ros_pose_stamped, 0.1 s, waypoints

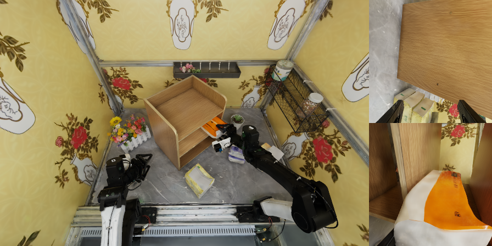R 366 -130 225, 73 62 -29, 23 19 96, 65. L 199 234 205, 73 -49 -47, 40 -25 88, 68. Camera -128 58 902, 63 0 -77, -1 -100 -1
right_pose: {position: {x: 0.3659, y: -0.1300, z: 0.2252}, orientation: {x: 0.338, y: 0.730, z: 0.540, w: 0.248}}
right_gripper: {position: 0.0652}
left_pose: {position: {x: 0.1995, y: 0.2344, z: 0.2051}, orientation: {x: 0.755, y: 0.409, z: 0.240, w: 0.454}}
left_gripper: {position: 0.0679}

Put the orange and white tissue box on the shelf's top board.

right_pose: {position: {x: 0.3629, y: -0.1332, z: 0.2305}, orientation: {x: 0.338, y: 0.721, z: 0.547, w: 0.257}}
right_gripper: {position: 0.0240}
left_pose: {position: {x: 0.1987, y: 0.2333, z: 0.2044}, orientation: {x: 0.757, y: 0.410, z: 0.240, w: 0.449}}
left_gripper: {position: 0.0682}
